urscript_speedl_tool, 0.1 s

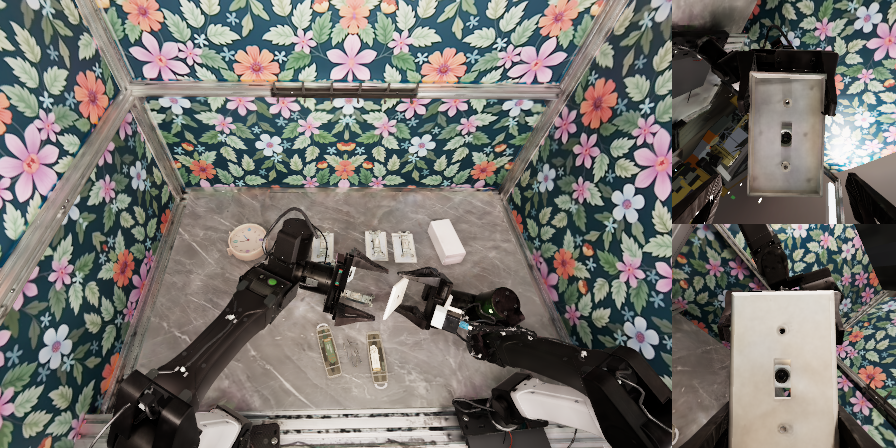R 139 641 328, -97 -21 13, 24 -74 63, 66. L 84 605 304, 97 16 -20, 25 -72 64, 91. Camera 923, 1 79 61, 100 -2 0

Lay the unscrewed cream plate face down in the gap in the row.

speedl(in_tool([0.000, 0.000, 0.000, 0.00, 0.00, 0.00]), a=5) # right
rq_move(185) # right
speedl(in_tool([0.002, -0.003, 0.038, 0.00, 0.00, 0.00]), a=5) # left
rq_move(1) # left
